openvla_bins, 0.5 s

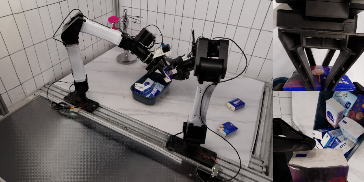R 160 -87 1039, -77 29 57, 55 75 36, 42. L 141 -98 1038, 78 60 16, -27 56 -78, 88. Camera 718, 1 -80 -59

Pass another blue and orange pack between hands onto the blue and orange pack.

142 140 121 119 142 125 100 91 122 128 122 79 123 254
